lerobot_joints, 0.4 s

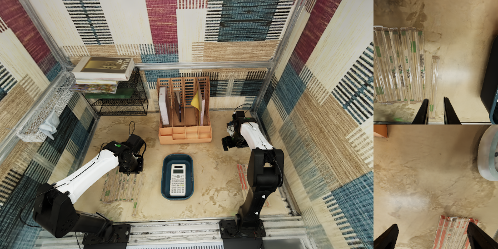R joints -2 105 85 -62 1 -11, 373 -324 106, 11 -1 -99, 15 -99 3, 91. L joints -28 83 66 -64 -4 -27, 250 188 126, 14 1 -99, 0 -100 -1, 18. Camera -112 -59 915, 63 -1 -77, -3 -100 -1
{"right_j1.pos": -2.5, "right_j2.pos": 105.3, "right_j3.pos": 85.0, "right_j4.pos": -62.1, "right_j5.pos": 0.6, "right_j6.pos": -11.4, "right_grip.pos": 99, "left_j1.pos": -28.4, "left_j2.pos": 83.0, "left_j3.pos": 65.6, "left_j4.pos": -64.5, "left_j5.pos": -4.4, "left_j6.pos": -27.4, "left_grip.pos": 20}

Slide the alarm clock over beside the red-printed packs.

{"right_j1.pos": -10.3, "right_j2.pos": 114.2, "right_j3.pos": 97.1, "right_j4.pos": -67.0, "right_j5.pos": -2.5, "right_j6.pos": -24.2, "right_grip.pos": 99, "left_j1.pos": -28.4, "left_j2.pos": 83.0, "left_j3.pos": 65.6, "left_j4.pos": -64.5, "left_j5.pos": -4.4, "left_j6.pos": -27.4, "left_grip.pos": 20}
